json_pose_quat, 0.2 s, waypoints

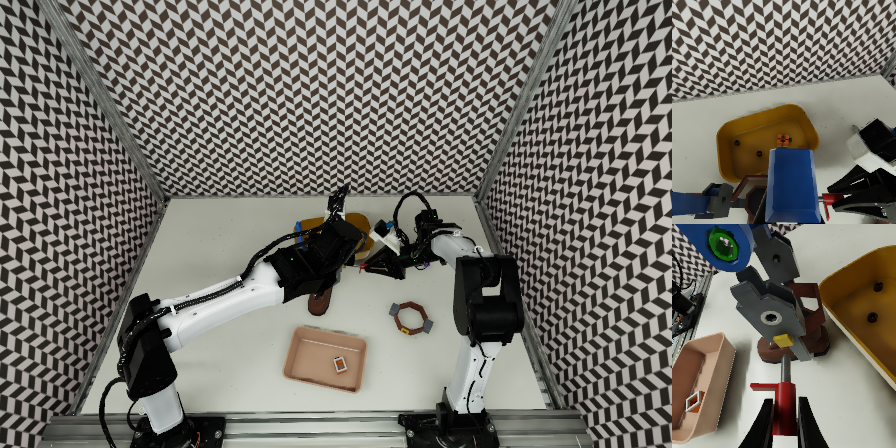R 363 -142 130, 2 90 -44, 91 -19 -35, 14. L 367 -60 270, 87 -18 -46, -20 -98 0, 12. Camera -114 -56 892, 63 0 -77, -1 -100 -1
{"right": {"position": [0.363, -0.142, 0.130], "rotation": [0.438, -0.714, -0.460, -0.295], "gripper": 0.014}, "left": {"position": [0.367, -0.060, 0.270], "rotation": [0.054, 0.851, -0.085, 0.516], "gripper": 0.012}}

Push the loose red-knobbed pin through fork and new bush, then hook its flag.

{"right": {"position": [0.363, -0.131, 0.154], "rotation": [0.448, -0.700, -0.458, -0.315], "gripper": 0.000}, "left": {"rotation": [0.054, 0.851, -0.086, 0.515], "gripper": 0.000}}
